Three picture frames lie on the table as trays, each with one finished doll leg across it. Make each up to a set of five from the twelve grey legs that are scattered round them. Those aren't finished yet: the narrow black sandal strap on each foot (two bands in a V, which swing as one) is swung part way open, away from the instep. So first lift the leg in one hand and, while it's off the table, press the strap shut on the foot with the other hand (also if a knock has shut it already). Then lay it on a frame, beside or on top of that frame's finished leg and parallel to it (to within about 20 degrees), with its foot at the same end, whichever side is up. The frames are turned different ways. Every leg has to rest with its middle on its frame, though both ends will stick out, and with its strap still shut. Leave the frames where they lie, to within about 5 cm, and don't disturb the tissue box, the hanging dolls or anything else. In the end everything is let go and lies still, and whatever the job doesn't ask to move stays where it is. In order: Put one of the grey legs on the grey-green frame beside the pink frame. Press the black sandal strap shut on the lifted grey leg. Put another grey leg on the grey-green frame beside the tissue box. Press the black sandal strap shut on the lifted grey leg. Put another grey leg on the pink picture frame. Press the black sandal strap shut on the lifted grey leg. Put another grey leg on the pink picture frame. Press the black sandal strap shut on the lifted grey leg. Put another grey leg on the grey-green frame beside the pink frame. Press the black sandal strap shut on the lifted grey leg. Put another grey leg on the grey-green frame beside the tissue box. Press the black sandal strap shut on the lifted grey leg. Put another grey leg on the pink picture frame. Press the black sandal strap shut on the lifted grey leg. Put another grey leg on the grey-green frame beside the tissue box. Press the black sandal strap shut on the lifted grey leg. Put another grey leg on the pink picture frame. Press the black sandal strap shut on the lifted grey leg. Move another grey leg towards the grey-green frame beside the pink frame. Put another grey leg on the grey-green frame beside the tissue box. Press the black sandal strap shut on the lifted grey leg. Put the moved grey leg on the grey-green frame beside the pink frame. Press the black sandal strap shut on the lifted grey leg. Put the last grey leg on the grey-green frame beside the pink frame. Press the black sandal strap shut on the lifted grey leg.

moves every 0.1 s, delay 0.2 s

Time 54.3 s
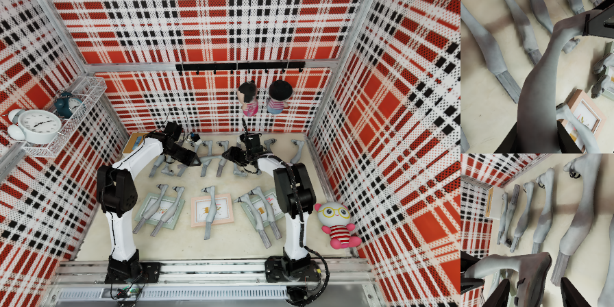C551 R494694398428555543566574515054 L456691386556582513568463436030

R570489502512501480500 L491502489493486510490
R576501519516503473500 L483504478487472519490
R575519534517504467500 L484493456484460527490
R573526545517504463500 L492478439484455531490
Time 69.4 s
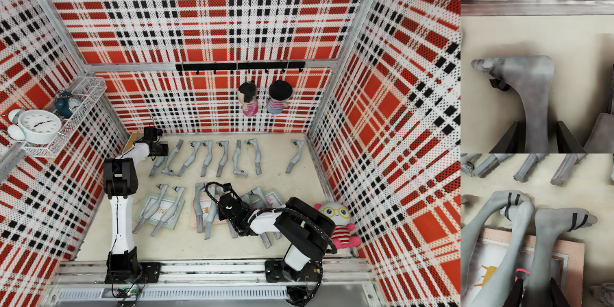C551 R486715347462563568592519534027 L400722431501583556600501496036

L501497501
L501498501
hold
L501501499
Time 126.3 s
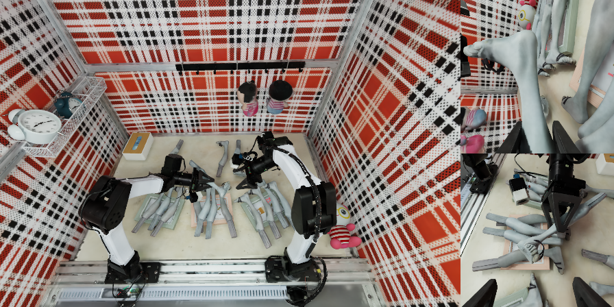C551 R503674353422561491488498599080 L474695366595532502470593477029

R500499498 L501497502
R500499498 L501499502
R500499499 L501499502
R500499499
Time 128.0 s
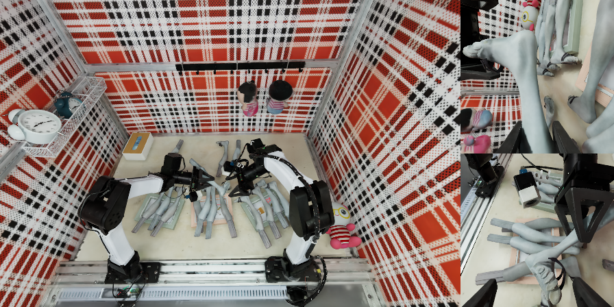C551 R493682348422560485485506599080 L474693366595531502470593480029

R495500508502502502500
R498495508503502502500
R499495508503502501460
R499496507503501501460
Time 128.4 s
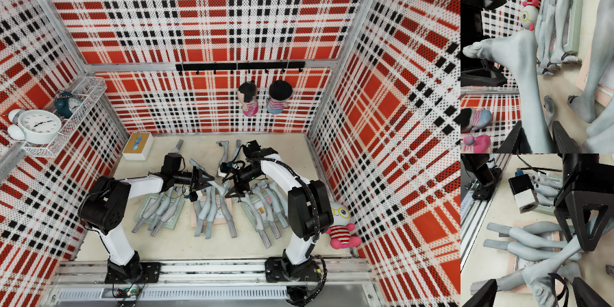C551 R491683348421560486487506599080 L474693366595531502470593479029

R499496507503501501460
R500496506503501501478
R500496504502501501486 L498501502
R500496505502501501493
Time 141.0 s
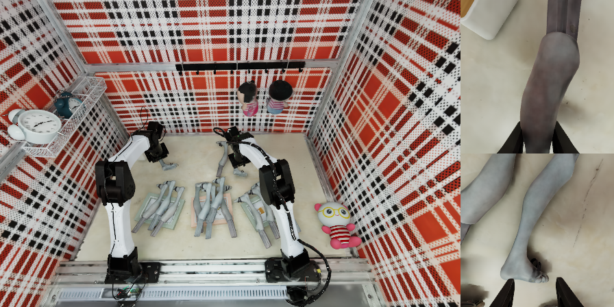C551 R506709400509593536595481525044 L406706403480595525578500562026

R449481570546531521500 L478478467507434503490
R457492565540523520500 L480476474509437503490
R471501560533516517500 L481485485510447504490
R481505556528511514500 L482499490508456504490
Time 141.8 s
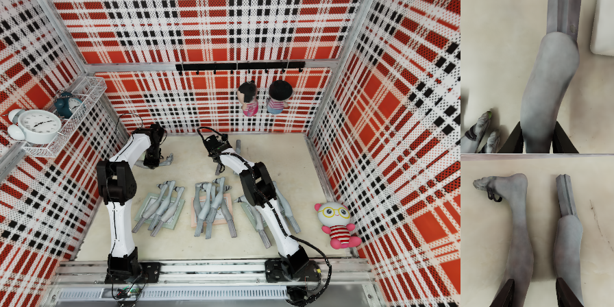C551 R491715418518575564598490484044 L400707395467594505495493600026

R493523528510502506500 L492511495499496505490
R495523524509502506500 L492503497500497505490
R495523521508501505500 L492499498500497505490
R495523520508501505500 L492498497499498505490
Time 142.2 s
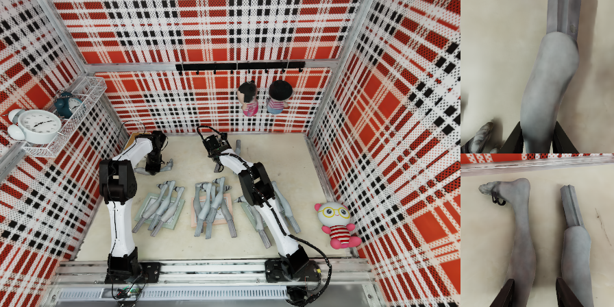C551 R490715421518572567598492482044 L400713393467594502492495600026

R496523520507501505500 L492498496499498505490
R496523519507501505500 L492498496499498505490
R496523519507501505500 L493498496499498505490
R496522517506501505500 L494499496498499503490
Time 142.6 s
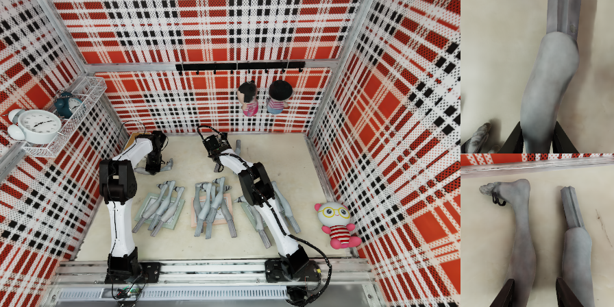C551 R490715422518571568598493482044 L399713394465594502491494599026

R497522515505501504500 L496500496
R498520512504501503500 L498500496
R500519509502501502500 L500500497
R503517506
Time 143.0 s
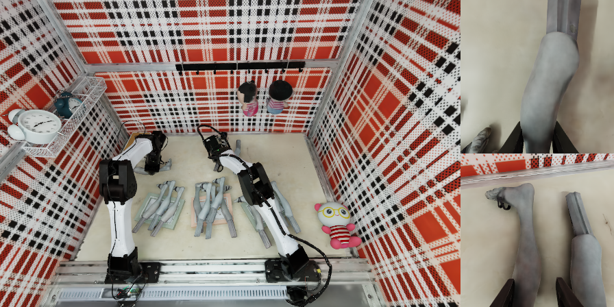C551 R488716424515569571598498481044 L398713393462593501490495599026

R504512506
R500496509505501502500
R498493509506500502500
R498494507505500502500
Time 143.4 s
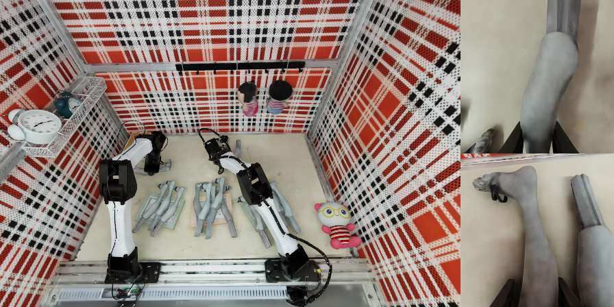C551 R490722424517571568598496481044 L397713392462593500490496599026

R497494506504500501500 L501500502
R496494504503500501500
R497495503
R497494503 L501499502
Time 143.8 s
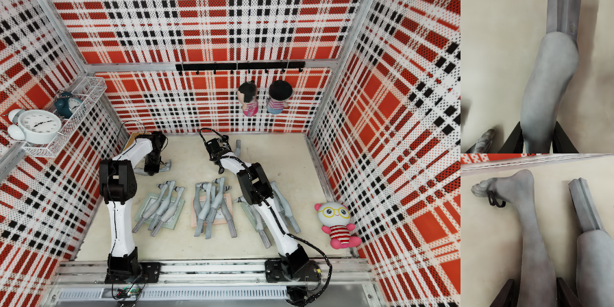C551 R490722425516570570598497480044 L397713392462593500490496599026

R497494503 L501498502
R497495503 L501498502
R497495503
R497495503
R497495503
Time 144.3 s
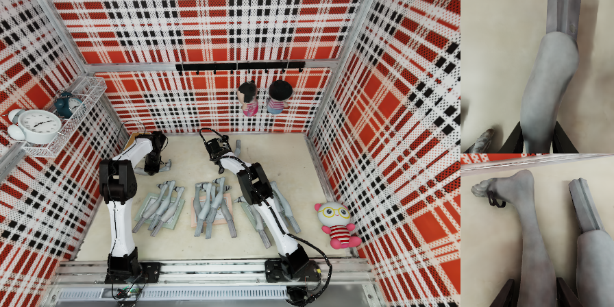C551 R490722425517570570598497480044 L397713393462593500490496599026

R497495502
R497495502
R497495502
R497495502
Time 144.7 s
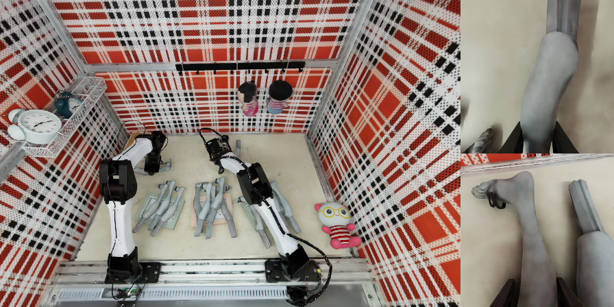C551 R490722425517569570598497480044 L397713393462593500490496599026

R497495501
R497495500
R498495500
R499496501
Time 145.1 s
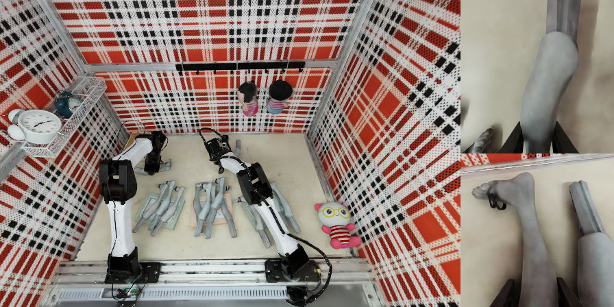C551 R490722426517569570598497480044 L398713393463593500490496599026

R499496501
R499496501
R499496501
R499496501
R499496501
R499496500
R499496501
R500495505500498500505
R501494510500496500505
R501494516501495500500
R505495522502496501500
R505497520502498501500
R504499516
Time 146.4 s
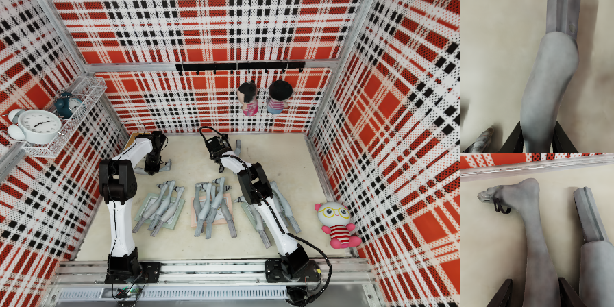C551 R490721429514569571599497483048 L398713393463593500490496599026

R501498509
R499498505
R498496503
R498496503
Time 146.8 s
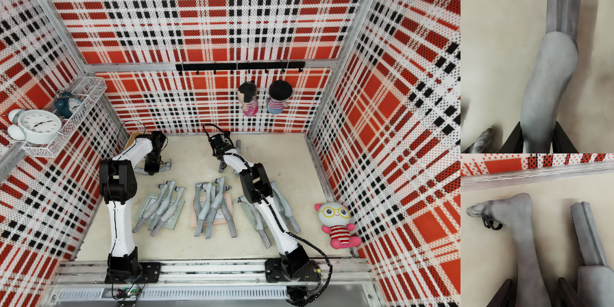C551 R492722432514569571599497483048 L398713393463593500490496599026

R498496503
R498496504
R498496503
R498496503
R499497503
R499497503
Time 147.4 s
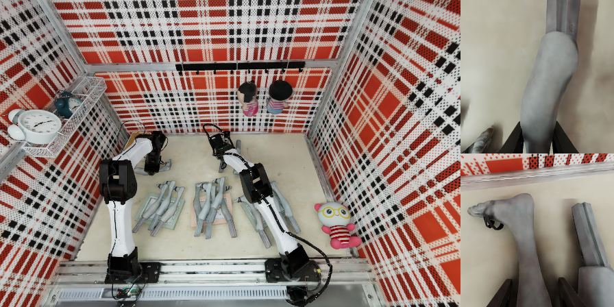C551 R492722432514569571599497484048 L398713393463593500490496599026

R499497503
R498498502
hold
hold
hold
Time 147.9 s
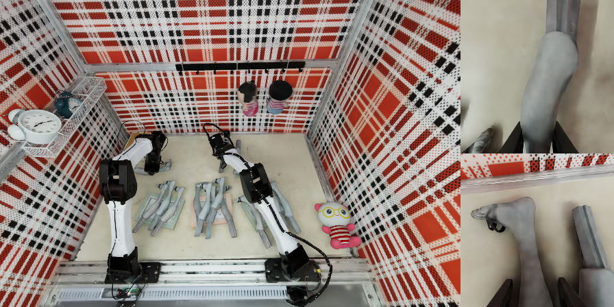C551 R492721433513569572599497484048 L398713393463593500490496599026

hold
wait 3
R501500500500500500460 L500515501
R501500500500500500460 L501531501
R500500500500500500478 L501535500
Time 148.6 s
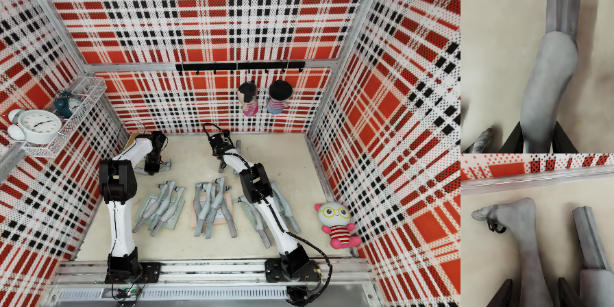C551 R492721433513568572599498484031 L398713393463593501490496599026

R500500499500500500482 L500535498498500500490
R500500499500500500482 L500524499
R501500500500500500482 L500514500
L500505500
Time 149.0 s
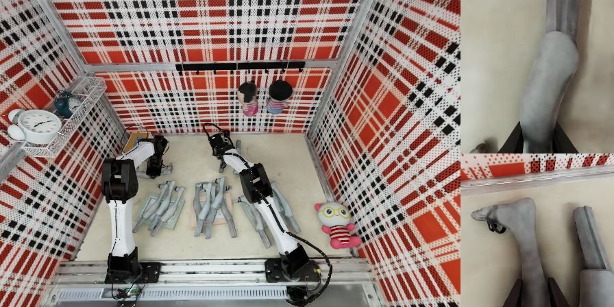C551 R492721433513568572599498484027 L398721392463593499490497599026

L500499502501500500490
L500498502502500500515
L500498502501500500515
L500499502501500500512
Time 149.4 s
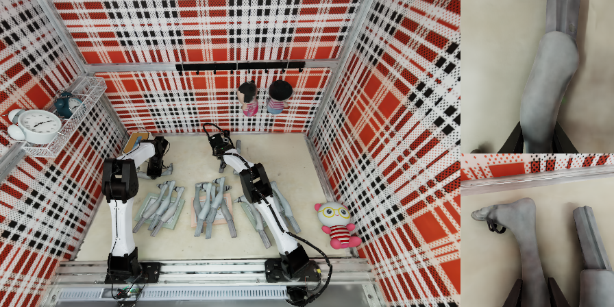C551 R492721433513568572599498484027 L398721392463593499490497599028

L500499502
hold
hold
L500489493498500501500
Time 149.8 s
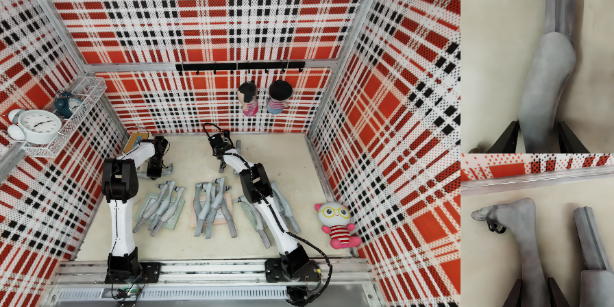C551 R492721433513568572599498484027 L398721393463593500490496599039

L501478486494500502500
L505456496500503504540
L508436509507507506540
L520433503512515510521
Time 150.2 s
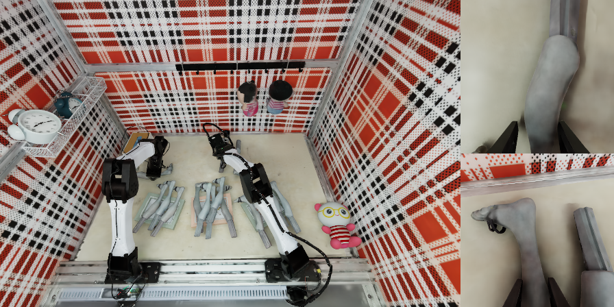C551 R492721433513568572599498484027 L398718392462592497490499600058

L530436491512522514500
R501501498 L531453477510526518500
R501501498 L528468476509527519500
R503493492497499498490 L525478477510529522500
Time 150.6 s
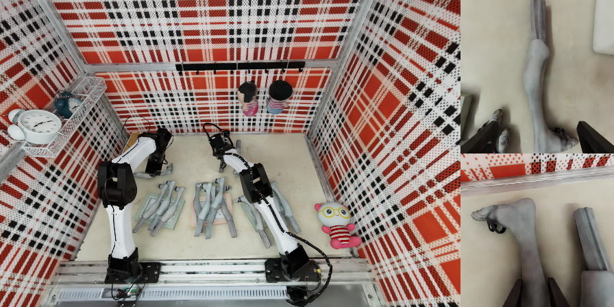C551 R492721433513568572599498484027 L408700389455588515510488599079

R505486485494498497490 L528478480512531523500
R500463478492490496490 L534473479515535526500
R494439475492482496490 L542467478517539527500
R495425462490468496490 L550465472518543529500
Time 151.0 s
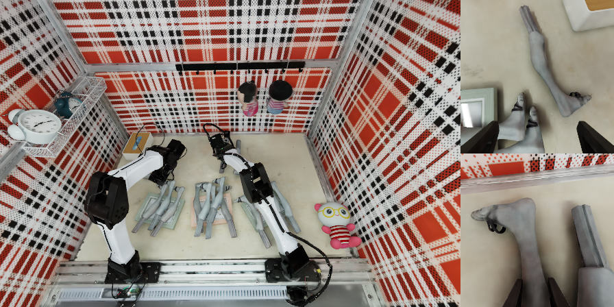C551 R493721431513571570599496486027 L418697375447577536544489589079

R497417452490458498490 L553463469518546530500
R501424436490450499490 L557463465518548531500
R504434430491446501490 L560463463519548532500
R504450422494445503490 L561464462519548531500
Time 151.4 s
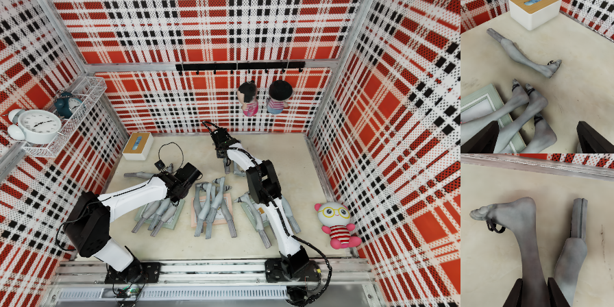C551 R492703416494580559598492520027 L436692359458557571585498552079

R501459416495444505490 L562466460519548530500
R498464411499445509490 L558467460518546528500
R496462411502447512490 L556468460518544526500
R497463413506452515490 L555469460518542523500
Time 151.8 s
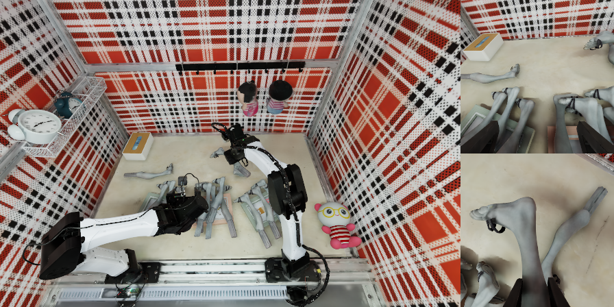C551 R498692390467585540577499564027 L453686342492537592597523499079

R498464416508456517490 L554471459517542520500
R498470426508463517490 L547476471514534514500
R498474436507469516490 L540480483511528509500
R496479454506477513490 L527488500508516504500
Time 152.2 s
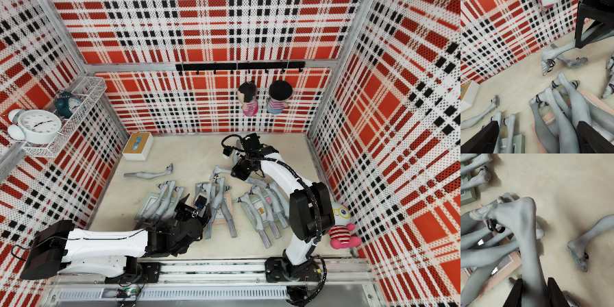C551 R502686364444579524545504589027 L467681329526527593580547463079

R496483465504484511490 L516497510505508502500
R495485479503489509490 L509500510503504500500
R495486488502493507490 L506499506502503498500
R495486494502495506490 L505495501501503496500
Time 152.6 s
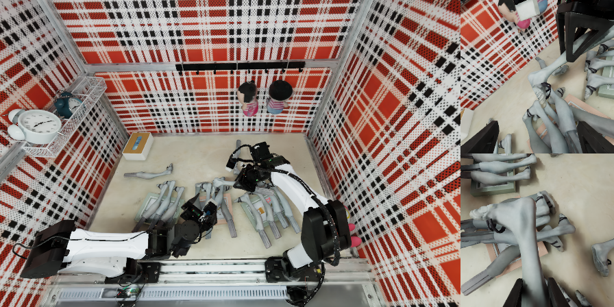C551 R502684352435574517529504596027 L472680331534525591572555458079

R495486495501496505490 L504496501501502495500
R495487495501497505490 L503497501501502495500
R495487496501497505490 L503496501501501495500
R496487497501498505490 L502497501501501496500
